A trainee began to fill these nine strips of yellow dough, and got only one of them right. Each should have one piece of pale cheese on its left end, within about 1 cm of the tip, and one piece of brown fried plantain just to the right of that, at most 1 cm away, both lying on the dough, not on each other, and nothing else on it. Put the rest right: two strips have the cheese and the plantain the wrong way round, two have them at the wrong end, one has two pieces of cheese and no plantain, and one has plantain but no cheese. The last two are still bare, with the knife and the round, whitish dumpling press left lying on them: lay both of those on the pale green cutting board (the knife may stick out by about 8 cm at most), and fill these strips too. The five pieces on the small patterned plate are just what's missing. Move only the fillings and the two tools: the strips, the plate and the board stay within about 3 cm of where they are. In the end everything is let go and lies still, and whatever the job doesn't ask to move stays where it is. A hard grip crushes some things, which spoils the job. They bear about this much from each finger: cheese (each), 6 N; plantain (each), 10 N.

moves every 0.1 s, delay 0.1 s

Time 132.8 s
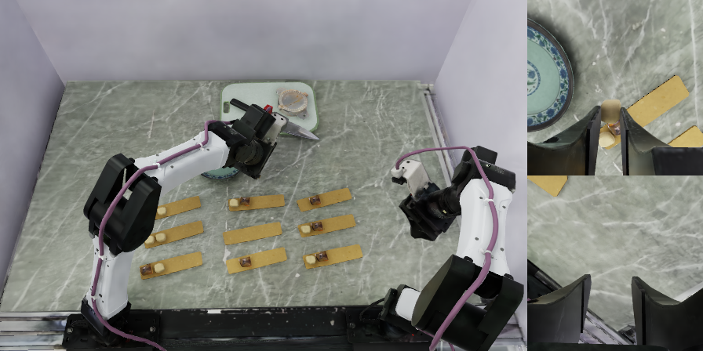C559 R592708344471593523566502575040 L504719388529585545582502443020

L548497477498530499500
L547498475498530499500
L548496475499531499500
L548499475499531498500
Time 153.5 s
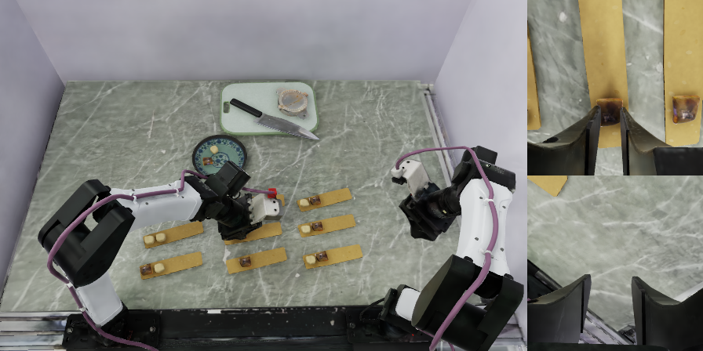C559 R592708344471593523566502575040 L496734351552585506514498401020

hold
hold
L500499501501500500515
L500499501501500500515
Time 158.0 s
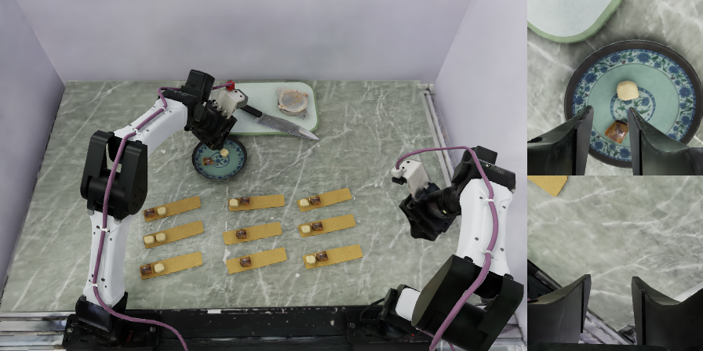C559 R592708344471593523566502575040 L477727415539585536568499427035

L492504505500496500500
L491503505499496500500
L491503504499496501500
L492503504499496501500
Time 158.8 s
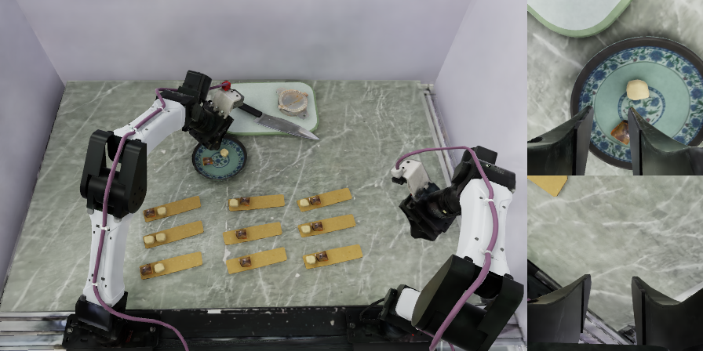C559 R592708344471593523566502575040 L475729416537585537571499429035

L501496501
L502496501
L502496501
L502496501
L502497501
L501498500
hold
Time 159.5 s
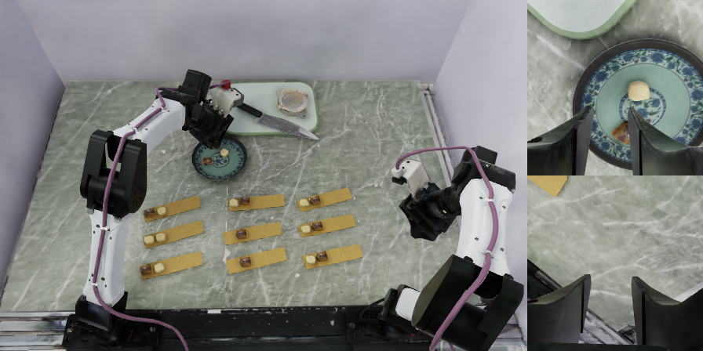C559 R592708344471593523566502575040 L475728417537585537571500430035

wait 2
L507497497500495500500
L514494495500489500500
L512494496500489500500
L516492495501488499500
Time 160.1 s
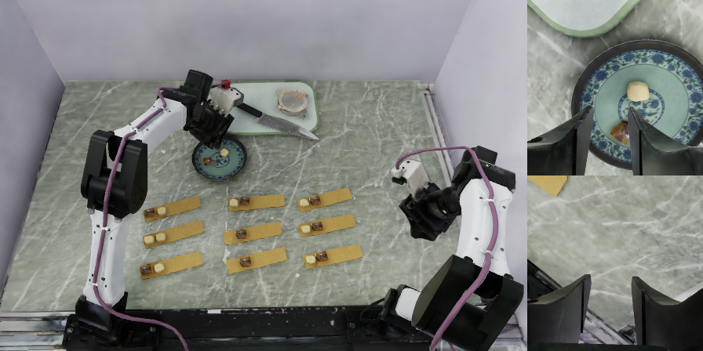C559 R592708344471593523566502575040 L476728416535586538574500433035

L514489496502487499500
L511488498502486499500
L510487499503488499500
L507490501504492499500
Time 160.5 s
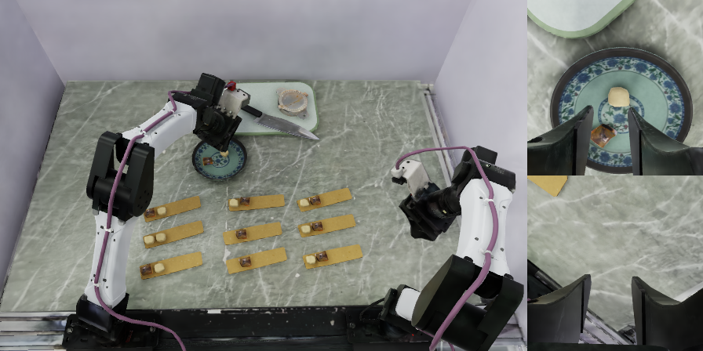C559 R592708344471593523566502575040 L480729414530587540581499441035

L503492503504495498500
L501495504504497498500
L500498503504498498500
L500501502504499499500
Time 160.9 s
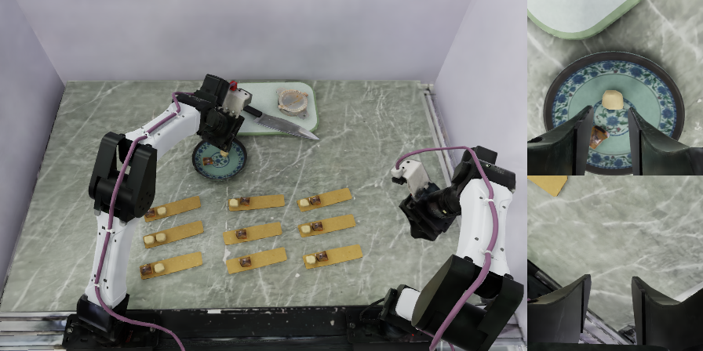C559 R592708344471593523566502575040 L481729414528586541583499445035

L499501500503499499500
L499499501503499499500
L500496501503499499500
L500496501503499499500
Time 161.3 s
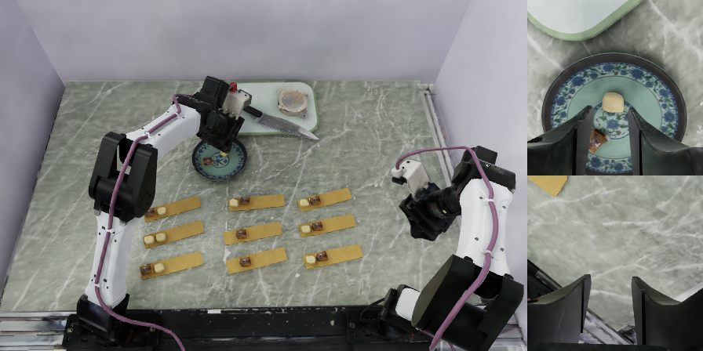C559 R592708344471593523566502575040 L481730415528586542584499445035

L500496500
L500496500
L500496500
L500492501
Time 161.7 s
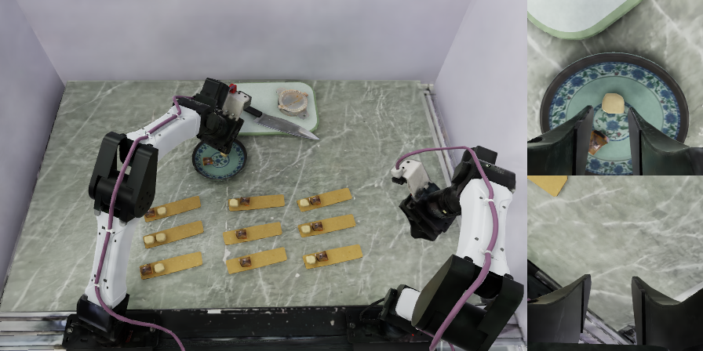C559 R592708344471593523566502575040 L481732414528586542584499446035

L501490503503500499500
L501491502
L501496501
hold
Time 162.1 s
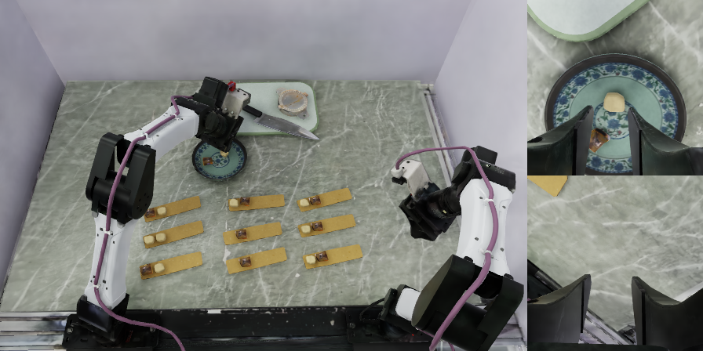C559 R592708344471593523566502575040 L481729415529585545584500446035

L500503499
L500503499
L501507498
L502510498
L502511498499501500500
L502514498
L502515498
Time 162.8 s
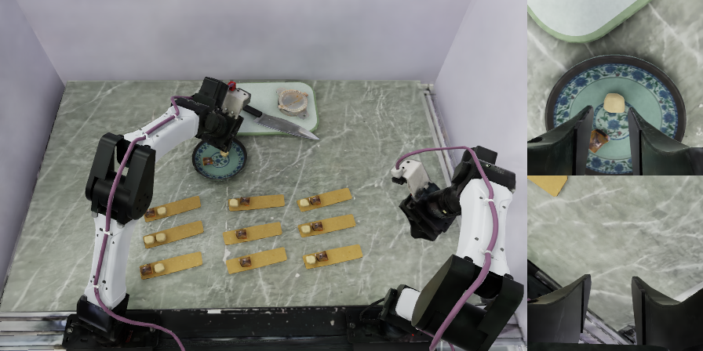C559 R592708344471593523566502575040 L481729415529584545584500446035

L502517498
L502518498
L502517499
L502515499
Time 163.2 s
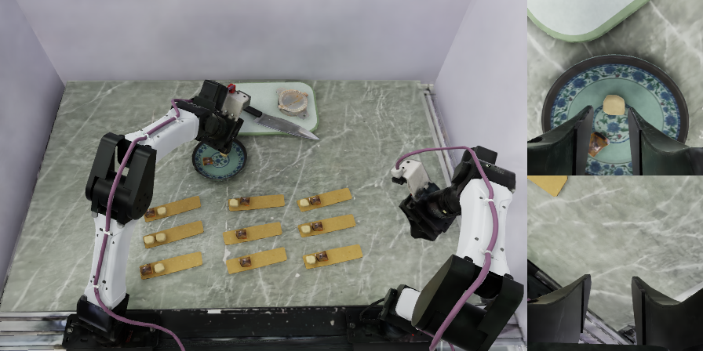C559 R592708344471593523566502575040 L481731415529584546584500446035

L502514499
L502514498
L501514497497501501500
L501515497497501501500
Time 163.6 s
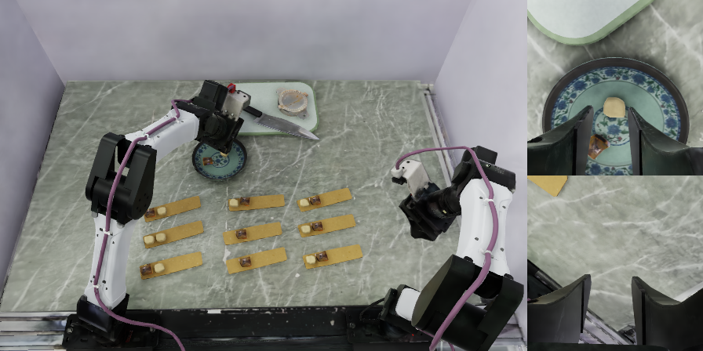C559 R592708344471593523566502575040 L481731415529584547584501446035

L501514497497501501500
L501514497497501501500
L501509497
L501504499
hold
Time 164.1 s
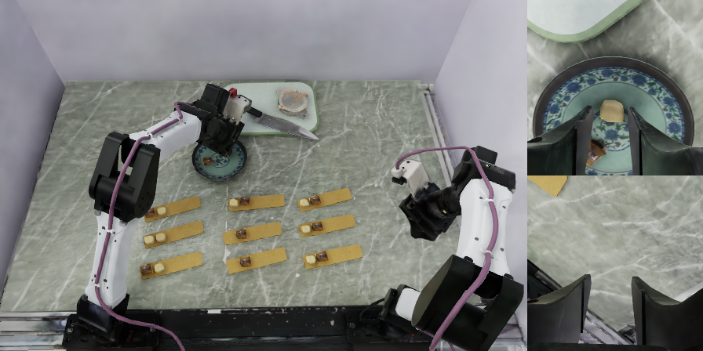C559 R592708344471593523566502575040 L481734414528585544584500446035

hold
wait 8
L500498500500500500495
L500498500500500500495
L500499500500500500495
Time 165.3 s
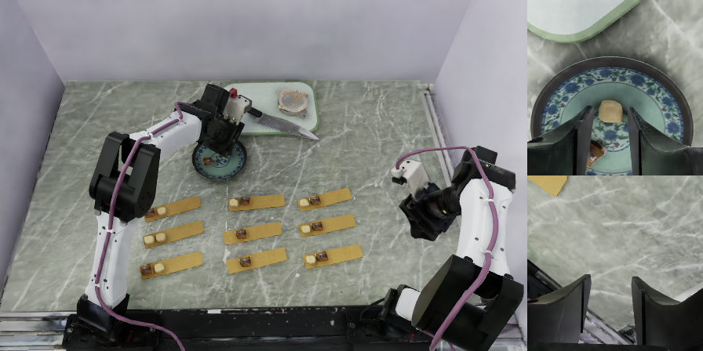C559 R592708344471593523566502575040 L482734414529585544584500445033

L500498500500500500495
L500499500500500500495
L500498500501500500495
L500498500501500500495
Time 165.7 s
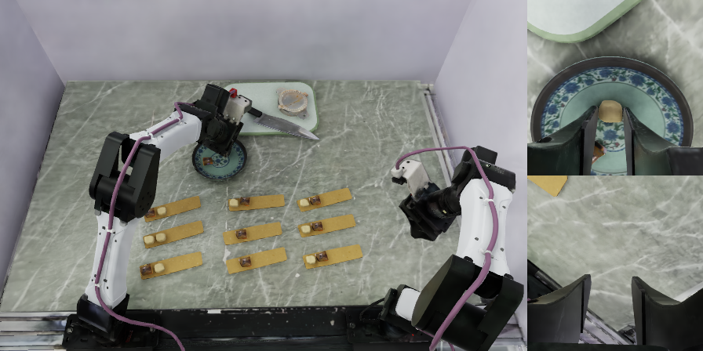C559 R592708344471593523566502575040 L482734414529585544584500445026

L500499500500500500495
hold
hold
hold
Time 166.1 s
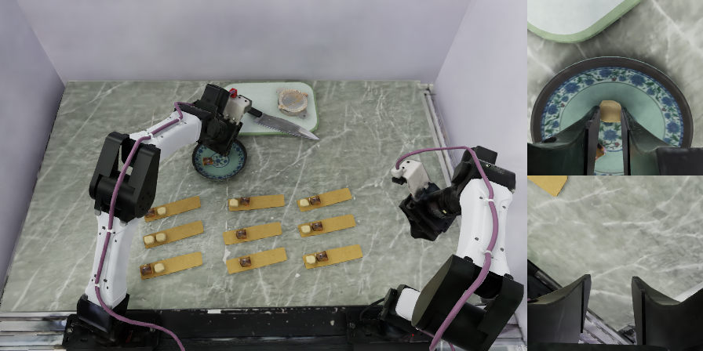C559 R592708344471593523566502575040 L482734414529585544584500445021

hold
L500493500
L500486500
L500474500
L500463501
L502453489502506500500
L503446476502511499500
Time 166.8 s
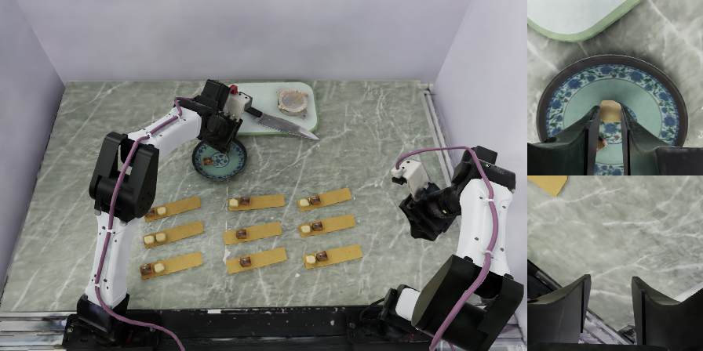C559 R592708344471593523566502575040 L482731414528586543584500445021

L504454460502515499500
L506465452502517499500
L505484446500518500500
L505497447499518501500
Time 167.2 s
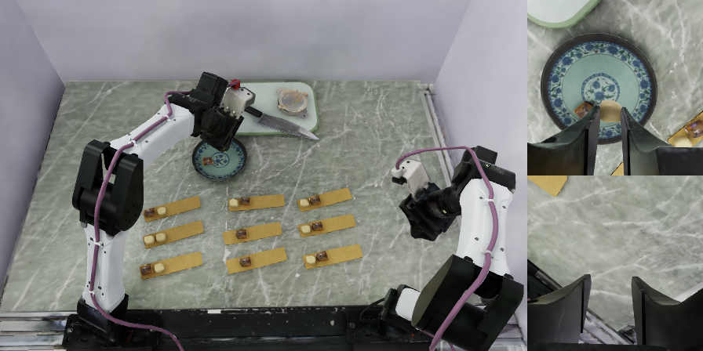C559 R592708344471593523566502575040 L483717403535584540575500434021

L504501449499517500500
L505498452500517499500
L507493455502517498500
L508491456504517497500
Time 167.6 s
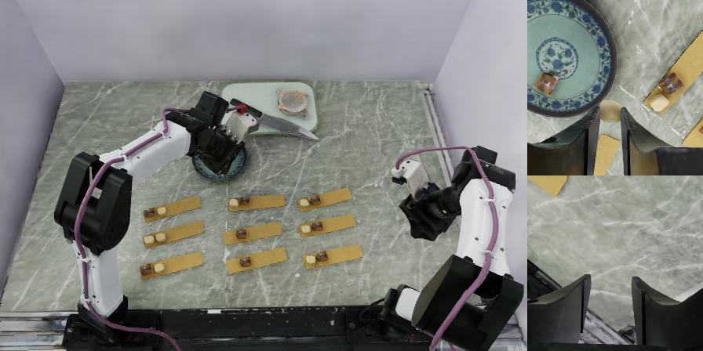C559 R592708344471593523566502575040 L484719388539587531565498424021

L508493456504517497500
L508496455503517498500
L508497456503517497500
L508499456502516498500
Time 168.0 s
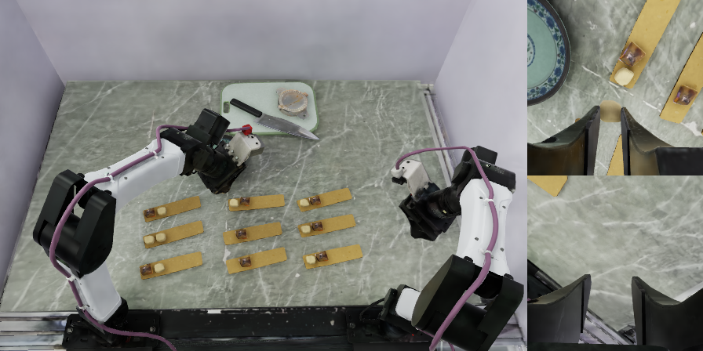C559 R592708344471593523566502575040 L485717374544586525552499414021

L507504455502517498500
L507507456502517498500
L506511458501516498500
L504509471501511497500
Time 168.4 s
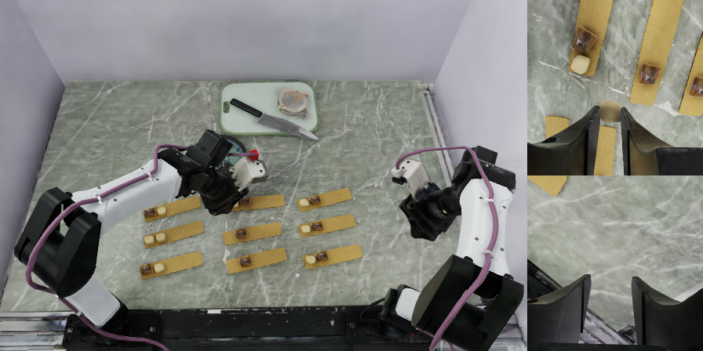C559 R592708344471593523566502575040 L487719357547586517535499406021

L504511480502509497500
L504514487502508497500
L504516487502508497500
L504515487501508497500
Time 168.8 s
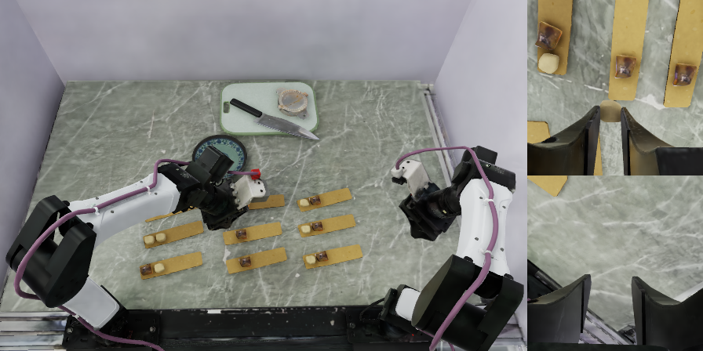C559 R592708344471593523566502575040 L487722352549586514529499404021

L504510491501506497500
L503508495501505497500
L503508497502503497500
L502511497501502498500
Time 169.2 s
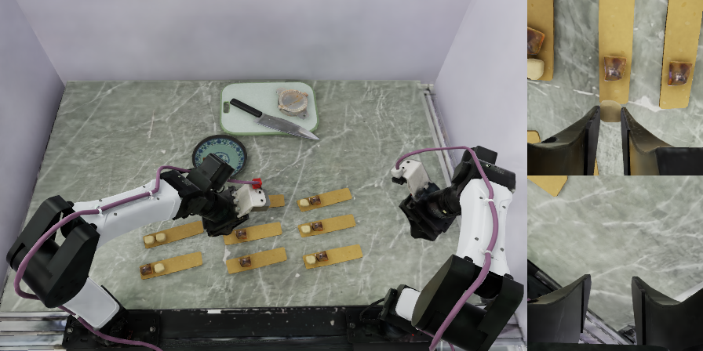C559 R592708344471593523566502575040 L488725350550586512524499403021

L501513496
L502513498
L501513498
L500513497
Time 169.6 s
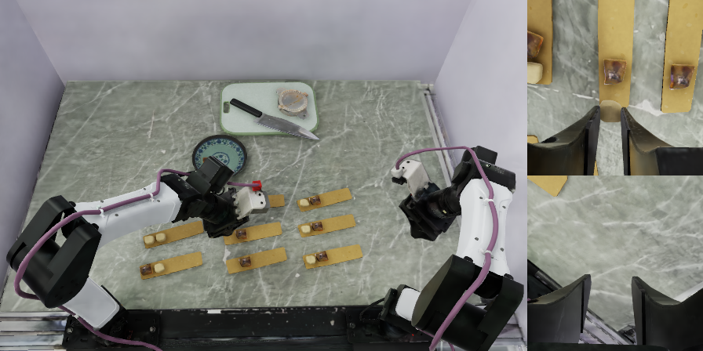C559 R592708344471593523566502575040 L488727350551585513523500403021

L500512496
L499510496
L499509496
L499510495
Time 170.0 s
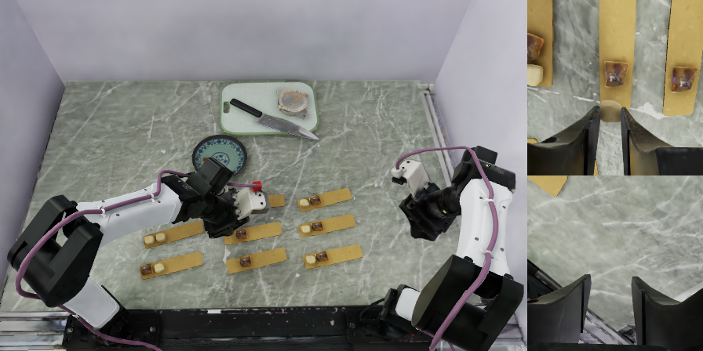C559 R592708344471593523566502575040 L489727351552585513523501403021

L499510495
L499509496
L500505498
hold
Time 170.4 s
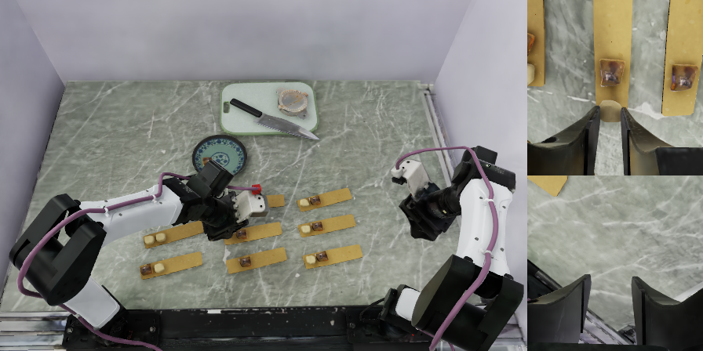C559 R592708344471593523566502575040 L488730349551585512523500403021

hold
hold
hold
hold
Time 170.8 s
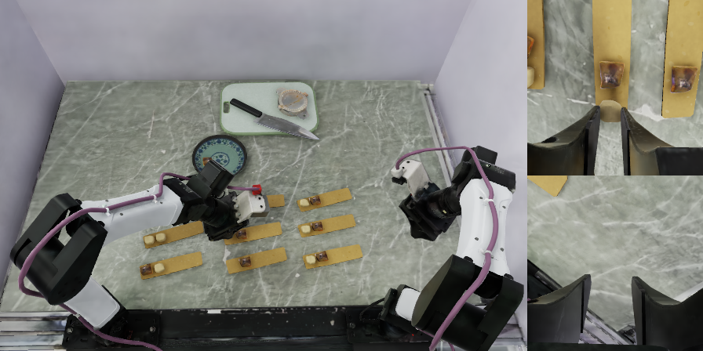C559 R592708344471593523566502575040 L489730350552585511522500402021

hold
L499503499
L500506500
L500509500
L502510501500501500500
L502510501
L503508501
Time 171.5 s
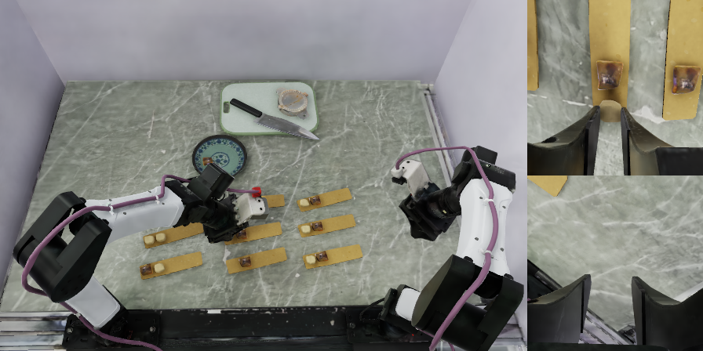C559 R592708344471593523566502575040 L488733349551585510522499402021

L502504501
L502501502
L502500501
L502500501
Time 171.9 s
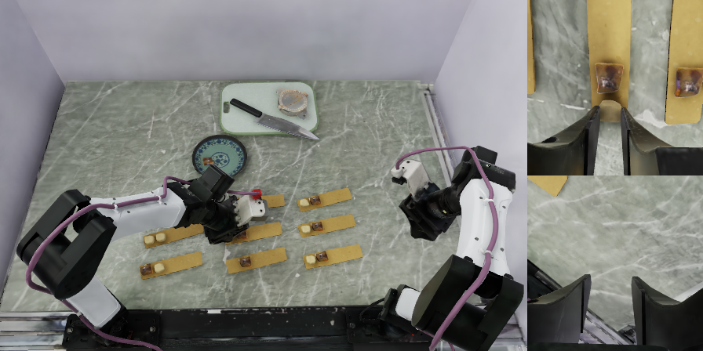C559 R592708344471593523566502575040 L488734349552585511521499402021

hold
hold
hold
hold
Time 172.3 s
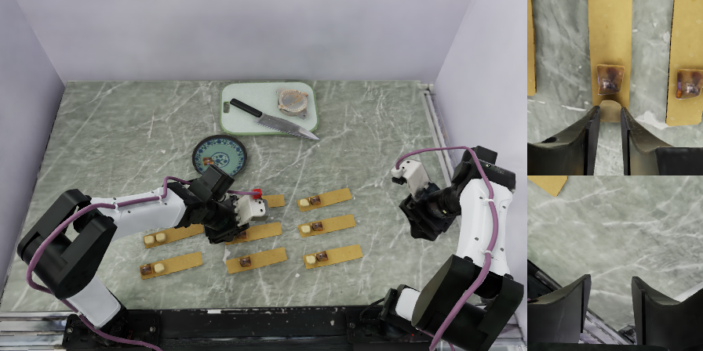C559 R592708344471593523566502575040 L489734349552585511521499402021

hold
L500499500500500500519
L500499500500500500519
L500499500500500500514
hold
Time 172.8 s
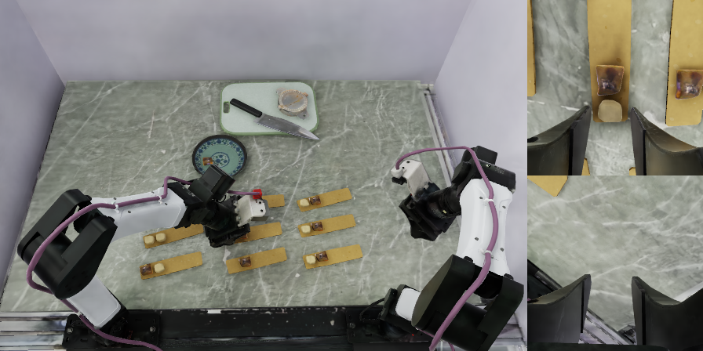C559 R592708344471593523566502575040 L489734349552585511521499402040

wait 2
L500494500
L500488500
L500477500
L501466501
L489455503501499502500
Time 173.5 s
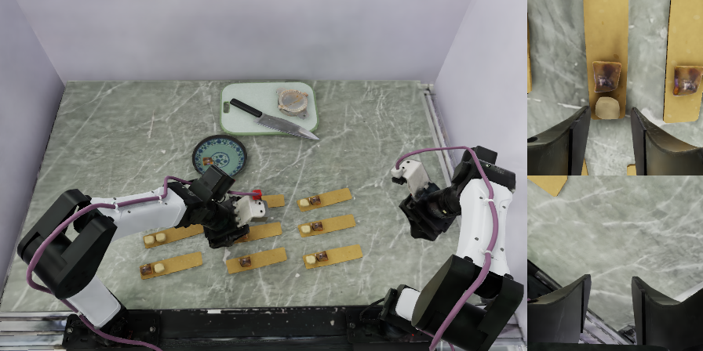C559 R592708344471593523566502575040 L488734349551586509521498402040

L476450503500498505500
L459463500498497509500
L447477498497496512500
L444490496496495513500
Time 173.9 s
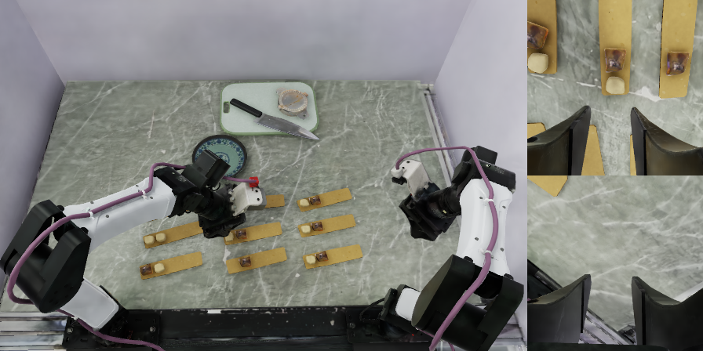C559 R592708344471593523566502575040 L484722350549586510522499402040

L443495495496496513500
L443496496497497513500
L445497497498497513500
L444501496498497514500
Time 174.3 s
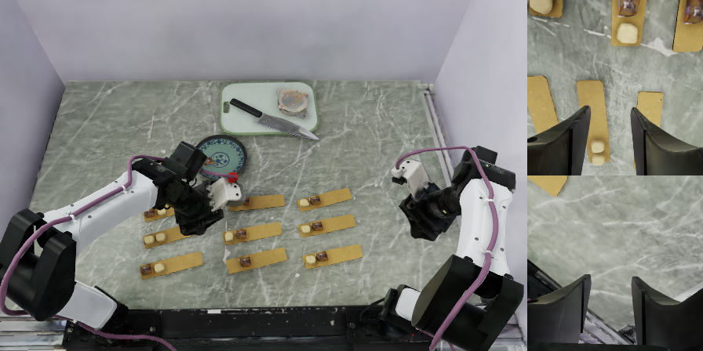C559 R592708344471593523566502575040 L470720350541591509526498404040

L444505494497497514500
L446508493497498514500
L458507491497499511500
L466510491497499510500
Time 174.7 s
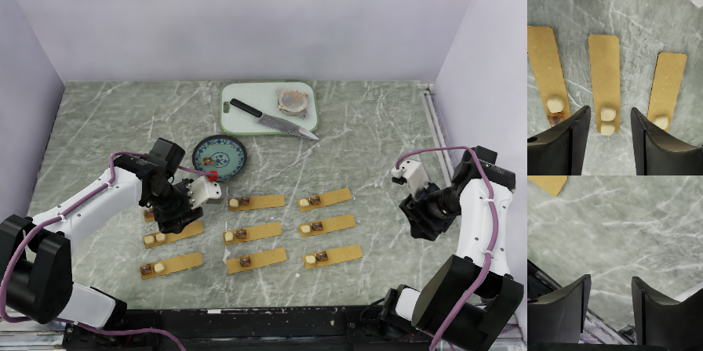C559 R592708344471593523566502575040 L456722351532595508530498405040

L472511492498499509500
L472513493498498509500
L474512495498498508500
L479508497499498507500
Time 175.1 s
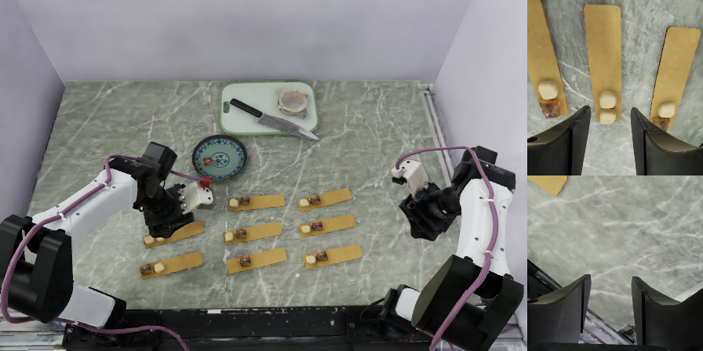C559 R592708344471593523566502575040 L451725349528596506529498404040

L485508499500499506500
L488510498500499505500
L489512498500499504500
L490513498499498504500
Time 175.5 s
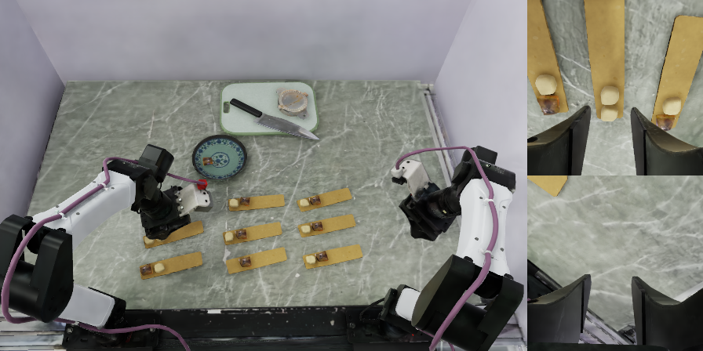C559 R592708344471593523566502575040 L449727349526596506529499404040

L491513499499498504500
L491511500499498504500
L491508499500498504500
L491505499500498504500
